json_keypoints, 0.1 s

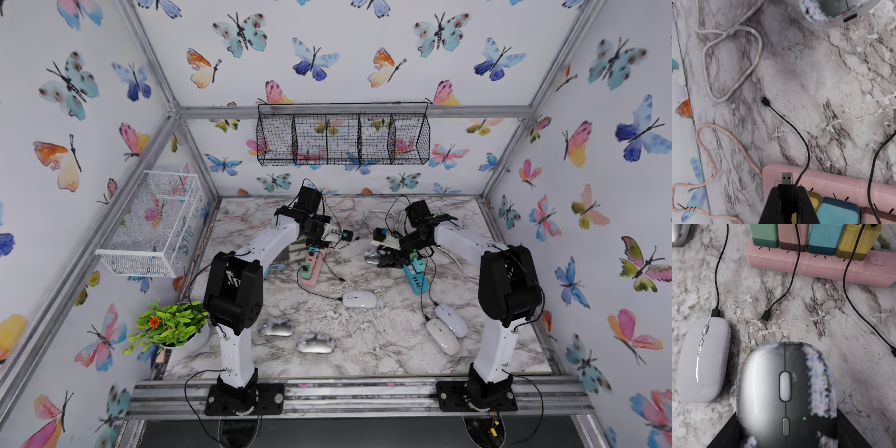R 374 -82 106, 2 70 -72, 100 -5 -2, 54. L 434 73 140, 32 -49 -81, -84 24 -48, 9. Camera -107 69 884, 63 -1 -78, -1 -100 0
{"right": {"points": [371.8, -165.4, 192.5, 337.2, -80.0, 107.1, 411.5, -83.9, 105.6]}, "left": {"points": [395.3, 132.3, 237.4, 421.5, 76.5, 133.4, 446.2, 69.5, 147.5]}}

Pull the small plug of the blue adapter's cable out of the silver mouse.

{"right": {"points": [341.1, -166.8, 190.0, 311.4, -87.1, 99.5, 375.6, -91.0, 97.8]}, "left": {"points": [395.1, 129.2, 236.3, 425.7, 73.4, 134.1, 442.6, 68.7, 143.7]}}
